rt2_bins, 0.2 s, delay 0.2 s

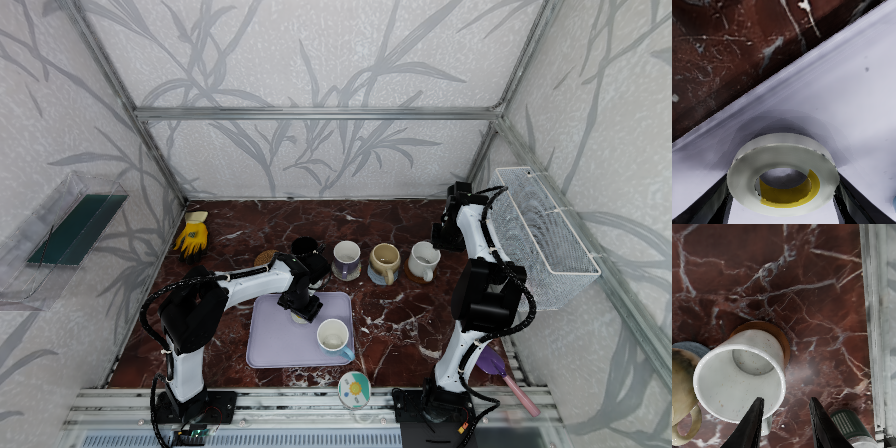R 399 -389 141, 17 -8 -98, -25 -97 4, 38. L 247 48 22, 0 0 -100, -50 -87 0, 74. Camera -117 -56 883, 64 0 -77, 0 -100 0

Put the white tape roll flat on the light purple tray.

0 128 128 128 128 128 128 151 128 128 128 129 127 128 9
